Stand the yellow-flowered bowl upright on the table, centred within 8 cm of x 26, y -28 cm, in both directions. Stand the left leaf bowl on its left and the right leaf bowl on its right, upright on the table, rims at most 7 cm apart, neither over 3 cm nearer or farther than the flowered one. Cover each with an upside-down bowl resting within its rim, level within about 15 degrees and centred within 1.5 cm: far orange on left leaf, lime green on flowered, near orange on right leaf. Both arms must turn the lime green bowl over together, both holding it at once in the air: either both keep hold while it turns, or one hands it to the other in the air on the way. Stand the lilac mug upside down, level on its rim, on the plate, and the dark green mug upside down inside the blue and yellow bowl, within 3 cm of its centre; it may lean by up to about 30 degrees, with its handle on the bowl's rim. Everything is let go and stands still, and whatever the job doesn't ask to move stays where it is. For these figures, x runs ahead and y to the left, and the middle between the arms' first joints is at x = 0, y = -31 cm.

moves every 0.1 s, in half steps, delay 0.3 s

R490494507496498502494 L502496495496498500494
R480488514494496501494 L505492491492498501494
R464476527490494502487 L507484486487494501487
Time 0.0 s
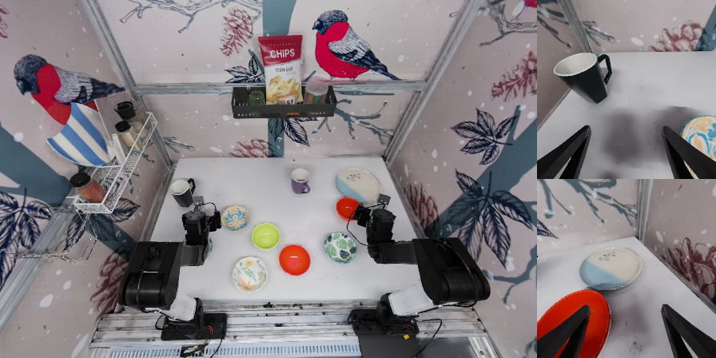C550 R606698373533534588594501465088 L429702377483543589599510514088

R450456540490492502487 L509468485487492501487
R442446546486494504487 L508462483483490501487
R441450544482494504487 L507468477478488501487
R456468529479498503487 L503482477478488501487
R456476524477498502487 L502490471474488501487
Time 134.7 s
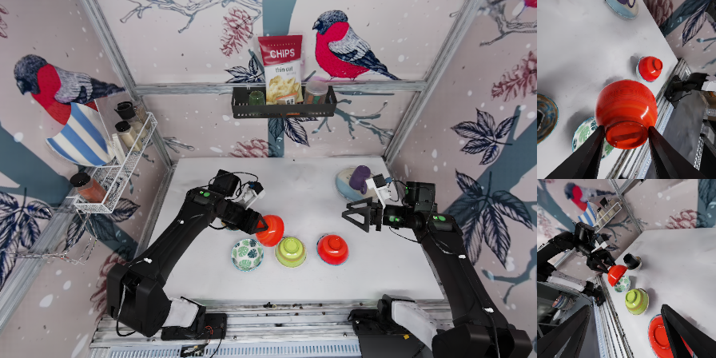C550 R561651345411527536545557569088 L491672346567574508559453434053

R497494497 L446550467488506567500
R497494497 L444548468488506567500
R499496498 L441548472488506567500
L444550473490504560500
L447546476490502551500
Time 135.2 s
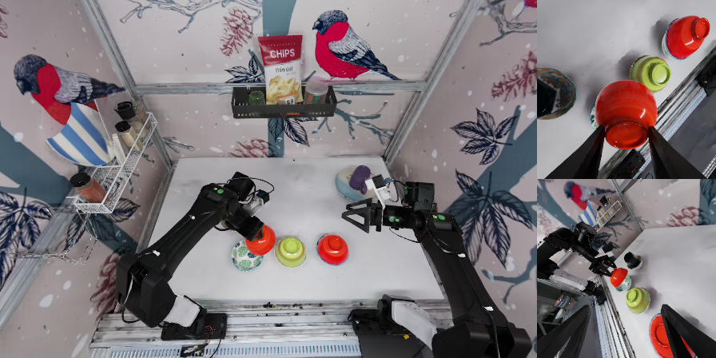C550 R561651344410527535544558569088 L485679342535594504569477431053

L453540478491500544500
L457534478490498535500
L463536475486498528500
L464536474486498522500
L469536475487498519500
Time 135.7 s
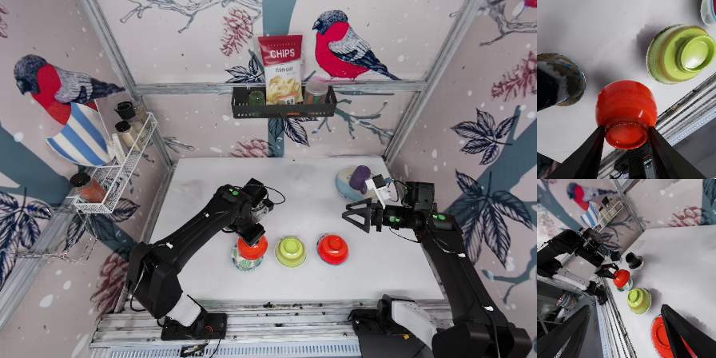C550 R561651344410526534543558569088 L481684341511599505570496428053

L472536477488498517500
L476534480490498516500
L477530482489498514500
L477524482489498514500
L477520482489498514500
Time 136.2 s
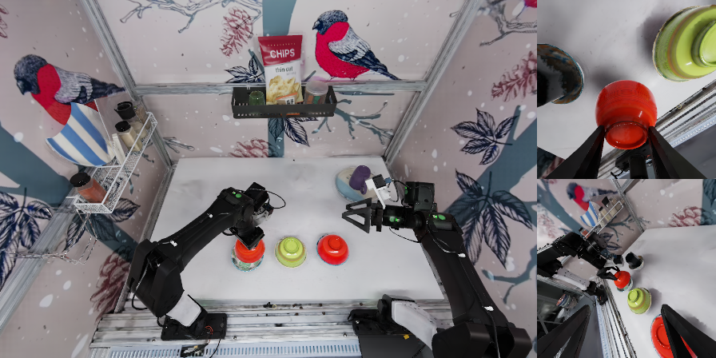C550 R561651344410526534543558569088 L479688340507600503570498428053

L476518480489498514500
L475518478487498515500
L478516479489498514500
L481510482490498511500
L488504488494498507500
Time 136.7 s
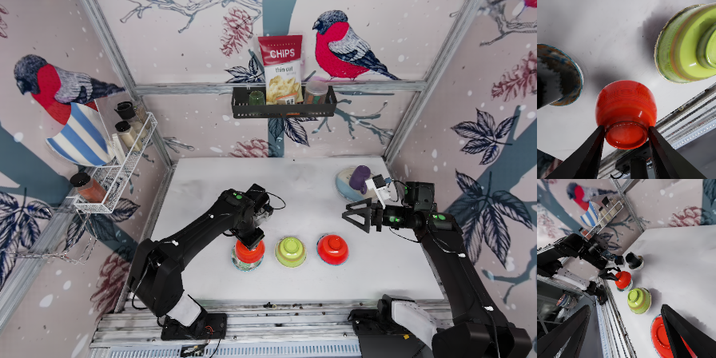C550 R561651344410526534543558569088 L479690340506600503570498429053

L492500493
L497500497
hold
hold
L506502499
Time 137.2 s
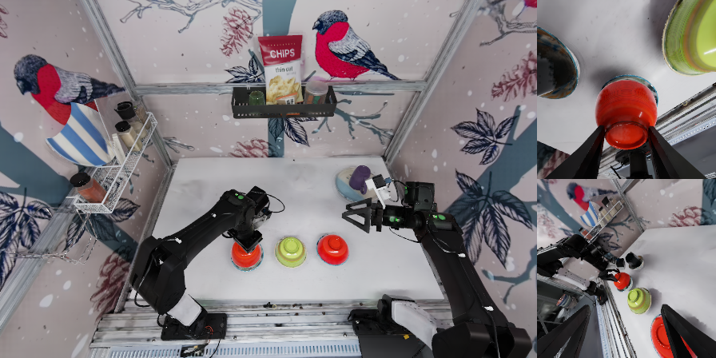C550 R561651344410526534543558569088 L476691338501600499571499429053

L511506500
L510506498
L506508499
L505510502
L506512504
L507514506
L507514506
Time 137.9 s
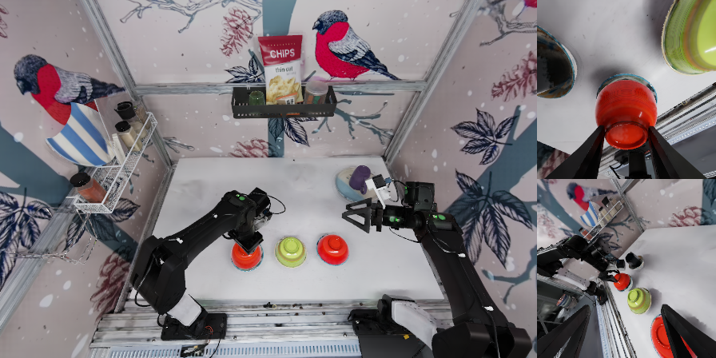C550 R561651344410526534543558569088 L477692337500600498571499430053

L507512506
L508510507
L508508507
L510506507
L510506507
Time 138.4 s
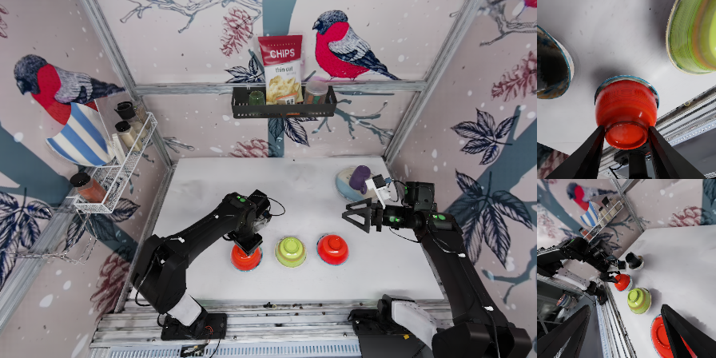C550 R561651344410526534543558569088 L476694336499600497571499430053

L510506507
L510506507502502495522
L508506507503502497522
L506502504501502497514
hold
hold
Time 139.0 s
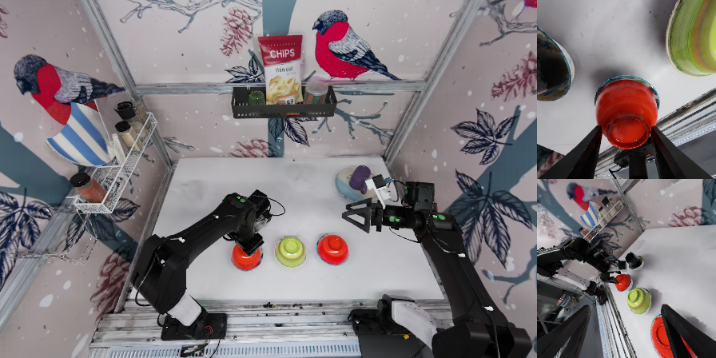C550 R561651344410526534543558569088 L477695337500600498571499430060

hold
L499476498
L498454496
L473430503506496495500
L446418507515492489500
L409414508524488485500
L391406512533484481500
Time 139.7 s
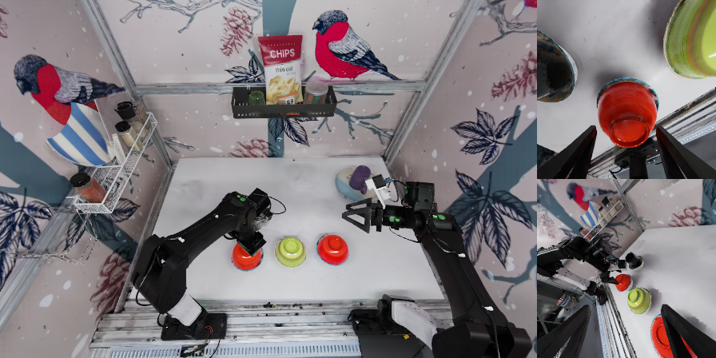C550 R561651344410526534543558569088 L477692338501600500571499429074

L398420507529488482515
L414440504525494487515
L453468497514500492508
L481486493506506495500
L499494492503506497500
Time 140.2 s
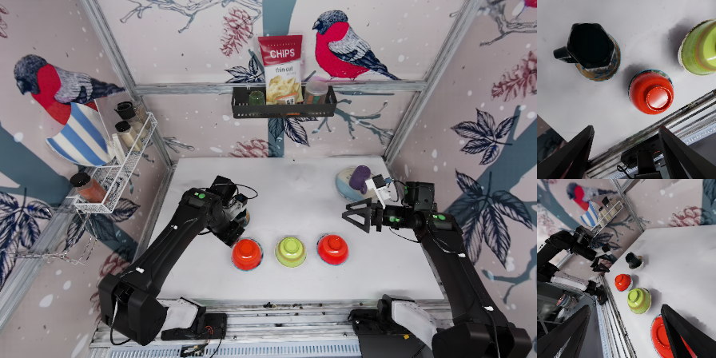C550 R561651344410526534543558569088 L460677342510598518579503439084

L501494493503504497500
L499494494
L499494494
L500494496
L499494498
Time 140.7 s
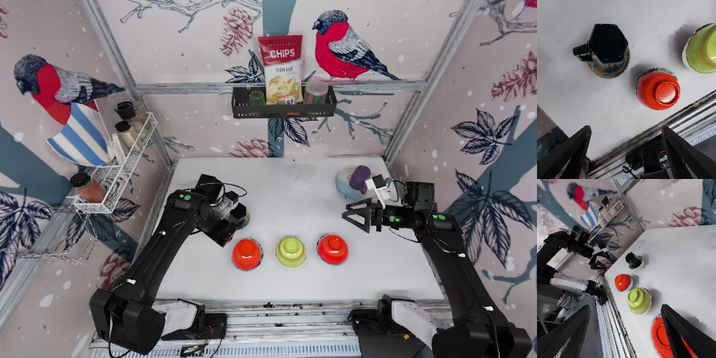C550 R561651344410526534543558569088 L456675342512597521579504439088

hold
hold
hold
hold
hold
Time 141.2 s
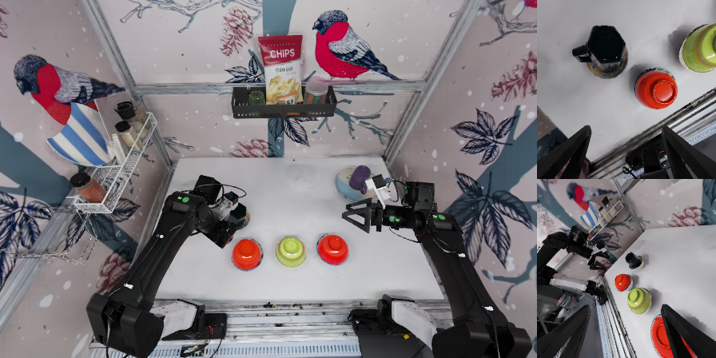C550 R561651344410526534543558569088 L456674341513597522578503438088

hold
hold
hold
hold
hold
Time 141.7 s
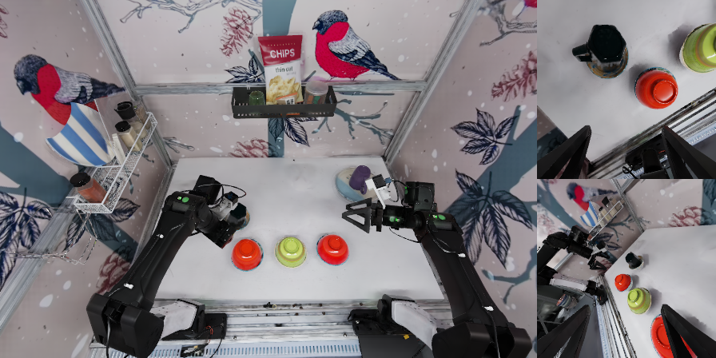C550 R561651344410526534543558569088 L456674341513597522579503438088

hold
hold
hold
hold
hold
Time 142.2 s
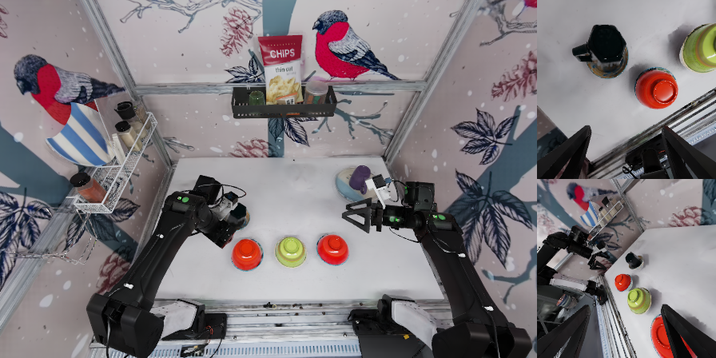C550 R561651344410526534543558569088 L456674341513597522579503438088

done
